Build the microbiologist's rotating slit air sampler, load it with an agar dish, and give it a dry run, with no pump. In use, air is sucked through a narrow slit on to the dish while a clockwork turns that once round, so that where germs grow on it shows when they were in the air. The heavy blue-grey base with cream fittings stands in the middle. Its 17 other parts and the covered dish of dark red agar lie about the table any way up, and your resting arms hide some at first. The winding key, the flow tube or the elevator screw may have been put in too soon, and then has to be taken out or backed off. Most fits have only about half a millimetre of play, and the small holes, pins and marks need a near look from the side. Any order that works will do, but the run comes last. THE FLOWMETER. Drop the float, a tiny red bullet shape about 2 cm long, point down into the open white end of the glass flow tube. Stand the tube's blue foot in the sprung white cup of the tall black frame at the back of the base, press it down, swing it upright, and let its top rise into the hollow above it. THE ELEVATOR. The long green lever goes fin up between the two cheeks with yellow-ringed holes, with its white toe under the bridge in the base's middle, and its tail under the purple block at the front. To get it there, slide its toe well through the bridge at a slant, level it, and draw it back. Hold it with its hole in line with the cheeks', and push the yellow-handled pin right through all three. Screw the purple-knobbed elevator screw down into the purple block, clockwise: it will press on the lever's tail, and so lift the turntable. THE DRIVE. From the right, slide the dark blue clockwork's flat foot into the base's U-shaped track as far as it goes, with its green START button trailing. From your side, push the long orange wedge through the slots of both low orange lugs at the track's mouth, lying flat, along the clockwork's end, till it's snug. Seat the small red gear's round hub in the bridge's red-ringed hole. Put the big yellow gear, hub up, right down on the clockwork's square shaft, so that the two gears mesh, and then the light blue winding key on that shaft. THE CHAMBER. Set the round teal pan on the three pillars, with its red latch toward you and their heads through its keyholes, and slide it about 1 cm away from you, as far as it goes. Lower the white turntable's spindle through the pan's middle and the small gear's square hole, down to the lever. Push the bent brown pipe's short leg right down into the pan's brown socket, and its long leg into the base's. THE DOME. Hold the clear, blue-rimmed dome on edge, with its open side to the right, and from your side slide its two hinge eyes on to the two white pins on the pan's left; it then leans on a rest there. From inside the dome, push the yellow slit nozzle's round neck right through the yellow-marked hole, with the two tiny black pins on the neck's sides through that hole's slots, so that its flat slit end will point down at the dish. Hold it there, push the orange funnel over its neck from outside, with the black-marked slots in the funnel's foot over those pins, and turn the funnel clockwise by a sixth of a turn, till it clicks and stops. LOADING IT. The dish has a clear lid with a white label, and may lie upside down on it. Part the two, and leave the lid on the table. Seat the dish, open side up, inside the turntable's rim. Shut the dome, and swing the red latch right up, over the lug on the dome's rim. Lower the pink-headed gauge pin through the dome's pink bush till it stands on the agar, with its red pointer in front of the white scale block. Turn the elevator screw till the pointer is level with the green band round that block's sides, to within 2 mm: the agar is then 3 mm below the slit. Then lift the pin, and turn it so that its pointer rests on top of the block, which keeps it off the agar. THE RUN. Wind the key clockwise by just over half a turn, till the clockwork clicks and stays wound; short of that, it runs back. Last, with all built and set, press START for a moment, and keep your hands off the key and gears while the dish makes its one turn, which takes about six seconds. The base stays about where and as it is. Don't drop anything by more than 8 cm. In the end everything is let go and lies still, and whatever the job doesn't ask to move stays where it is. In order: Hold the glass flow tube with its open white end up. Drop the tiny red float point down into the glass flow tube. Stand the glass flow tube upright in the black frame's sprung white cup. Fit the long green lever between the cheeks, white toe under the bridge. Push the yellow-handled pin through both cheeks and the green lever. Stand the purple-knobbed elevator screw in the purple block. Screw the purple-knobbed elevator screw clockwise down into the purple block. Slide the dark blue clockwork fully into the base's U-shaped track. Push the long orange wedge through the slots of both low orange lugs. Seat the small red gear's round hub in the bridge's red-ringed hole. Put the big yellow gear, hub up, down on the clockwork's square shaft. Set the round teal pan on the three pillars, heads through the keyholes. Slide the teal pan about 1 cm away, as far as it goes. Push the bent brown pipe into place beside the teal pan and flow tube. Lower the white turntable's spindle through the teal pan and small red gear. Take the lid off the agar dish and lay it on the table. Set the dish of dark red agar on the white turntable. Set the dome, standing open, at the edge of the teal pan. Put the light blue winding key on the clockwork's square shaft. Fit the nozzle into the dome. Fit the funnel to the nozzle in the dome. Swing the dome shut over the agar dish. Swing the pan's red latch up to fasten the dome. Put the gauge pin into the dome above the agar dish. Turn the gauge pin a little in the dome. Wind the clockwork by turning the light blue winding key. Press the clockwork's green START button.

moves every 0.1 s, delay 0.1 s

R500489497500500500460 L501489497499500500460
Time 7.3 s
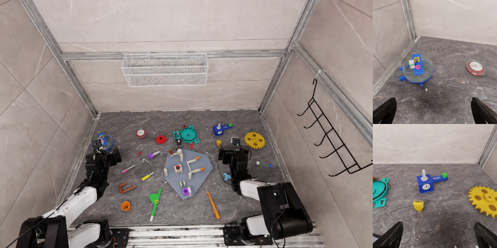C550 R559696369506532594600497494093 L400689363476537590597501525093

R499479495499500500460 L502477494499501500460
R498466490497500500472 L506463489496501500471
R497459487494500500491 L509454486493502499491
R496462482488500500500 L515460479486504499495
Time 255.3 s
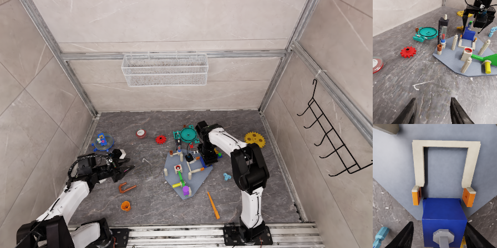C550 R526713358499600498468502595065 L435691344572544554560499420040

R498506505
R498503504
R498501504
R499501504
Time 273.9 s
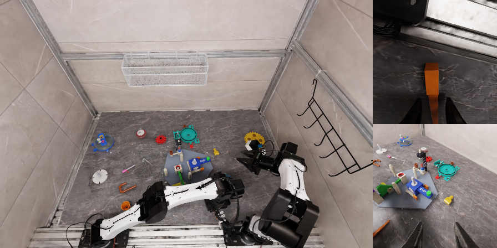C550 R561678346427542554559499581040 L531721301500600495403498476029

L500505500
L500505500
L500504500
L500503500
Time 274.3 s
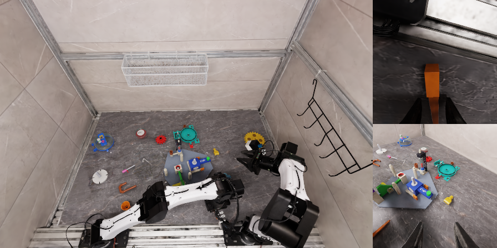C550 R561678346427542554559499581040 L532722301500600495403498476029

L499503500
L499502500
L499502500
hold
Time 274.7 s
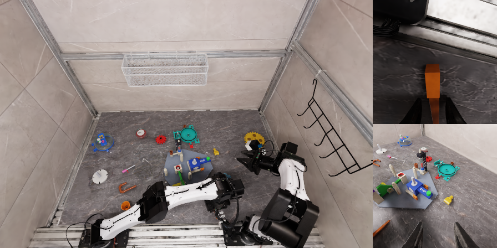C550 R561678346427542554559499581040 L532722301500600495403499476029

hold
hold
L499501500500499500471
L499501500500499500471
L499501500500499500490
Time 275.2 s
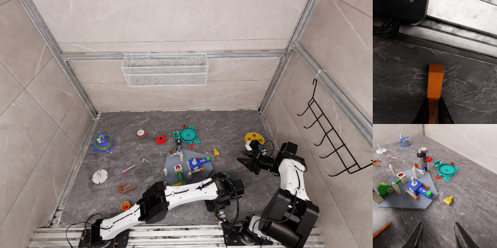C550 R561678346427542554559499581040 L532722301500600495403499477010

L499501500500500500490
L499501500499500500490
hold
hold
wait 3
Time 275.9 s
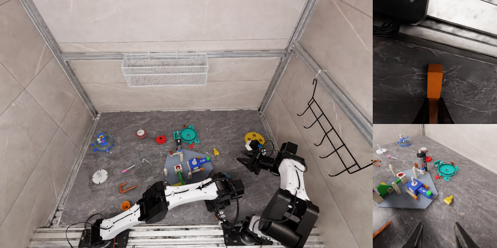C550 R561678346427542554559499581040 L532722301500600495403499477010

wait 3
L499498501
L498494503
L495491507500502500490
L493488511500504500490
L489488517500507500490
L487488522500507500490
L486488522500506501490
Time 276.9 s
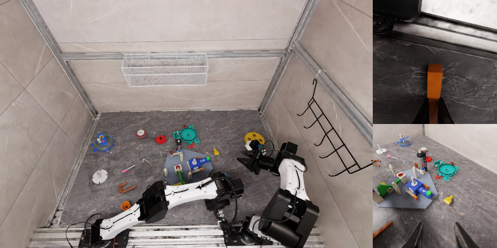C550 R561678346427542554559499581040 L531722302500600495402499481010

L488490520500506500490
L490491516500505500490
L491493513500505500490
L493493513500504499490
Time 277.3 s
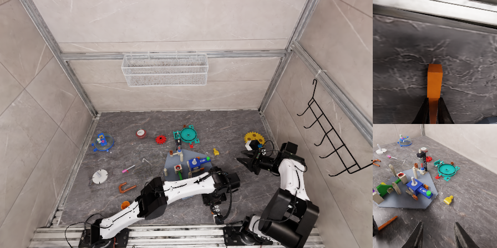C550 R561678346427542554559499581040 L528722307498600494401498487010

L493496512
L495498512
L496500510
L497501510
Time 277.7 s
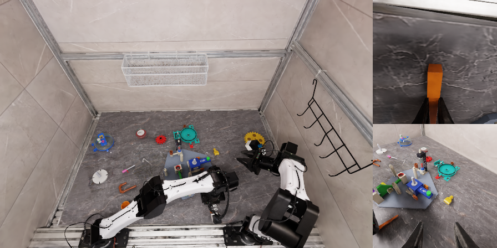C550 R561678346427542554559499581040 L527722308499600494400498491010

L497501510
L497501510
L497501510
L497501510
L497501510
L497501510
L497501509
L497501509
L498500507500499500518
L499499504500499500518
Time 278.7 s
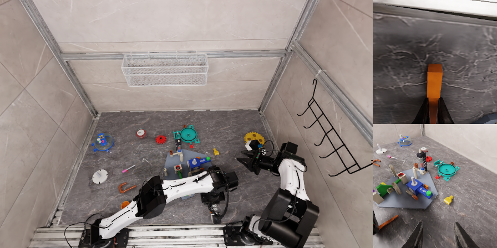C550 R561678346427542554559499581040 L527722308499600494400498491011

L500498502500500500515
L501497501
L501497501
L501497501
L501497501
L501497501
L501497501
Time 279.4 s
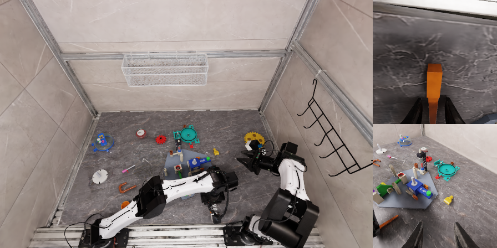C550 R561678346427542554559499581040 L527722308499600494400498491027

hold
hold
L498502500
L498502500
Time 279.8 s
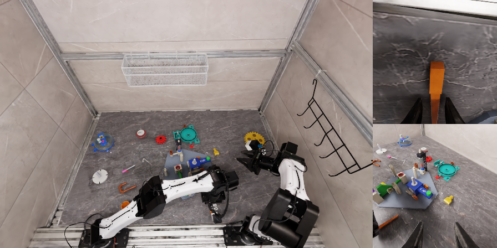C550 R561678346427542554559499581040 L528721308499600495400499491027

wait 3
L500495501
L500489500
L499480500
L497475500499499500500
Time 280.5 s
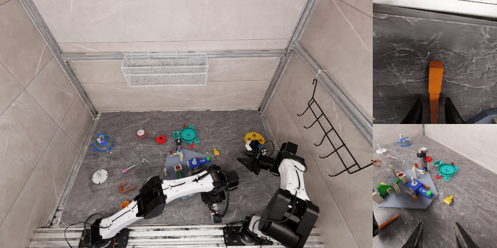C550 R561678346427542554559499581040 L528720308499600494400499491027

L486466499500494501500
L476460498500489501500
L468455499500483500500
L467445502501480498500
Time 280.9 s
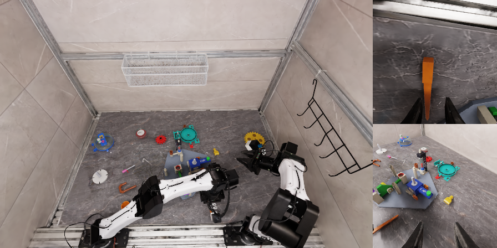C550 R561678346427542554559499581040 L524715307496600493401495487027

R502510496490509498490 L471446510503476495540
R504520493480518495490 L473454516503474496540
R498528479473527491495 L474466520502473497536
R492530470470532488500 L476472523502473498517
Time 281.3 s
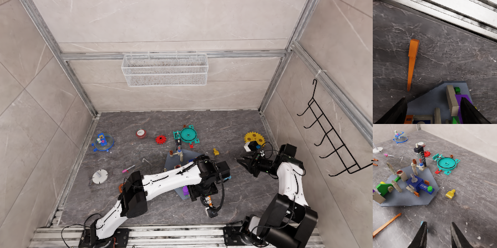C550 R560681343432550554565507575031 L515702310499600494406497467070

R489531464470535486500 L476475524502473498509
R491530464472537486500 L477474524503473497500
R493528468475537487500 L477474524503473496500
R495527470477537488500 L478474525503473496500
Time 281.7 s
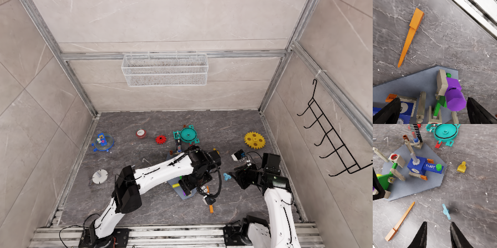C550 R551689329453572552582513556031 L508698317499600494417496444082

R495524472479536489500 L478475528503470496500
R494522474481535490500 L478477530503467496500
R492521475482533491500 L472477536503461496500
R491519476484532492500 L468476541504456496500
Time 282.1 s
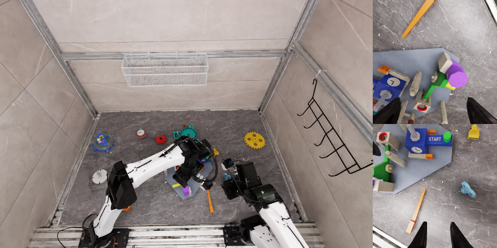C550 R542696318470586542592514537031 L501695327502600496437498423082

R486519474483532492500 L463477548504452495500
R482517473483531492500 L461478552505450495500
R472513477485525493500 L460481553505450494500
R462510483489519495500 L461483554505450494500
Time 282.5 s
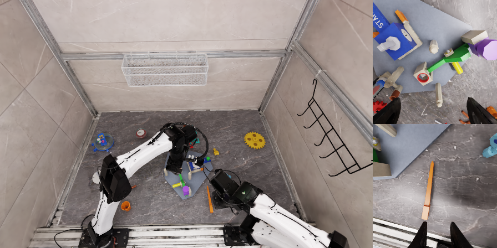C550 R535705305486596523598510518031 L489692342504600498478499402082

R475514491493513495500 L463484555506450493500
R490520496497508494500 L464485557507449493500
R497512502501506497500 L465489559508449493500
R499507503502503498500 L465496560507448494500
